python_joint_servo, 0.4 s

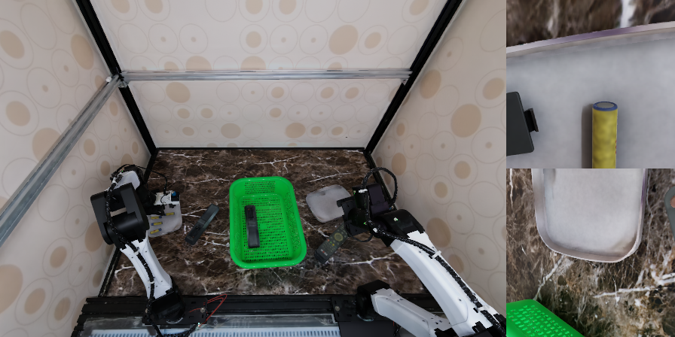R joints 16 55 51 -51 7 86, 253 -255 191, 58 4 -81, -77 -29 -57, 72. L joints 25 119 86 -58 13 107, 358 431 36, 7 -22 -97, -99 -15 -4, 22. Camera -129 65 881, 65 -1 -76, -1 -100 1
right.servo_j([0.278, 0.960, 0.894, -0.888, 0.130, 1.498])
right.gripper.move(0.072)
left.servo_j([0.443, 2.079, 1.493, -1.017, 0.227, 1.873])
left.gripper.move(0.022)

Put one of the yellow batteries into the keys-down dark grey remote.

left.servo_j([0.441, 2.129, 1.479, -0.991, 0.226, 1.862])
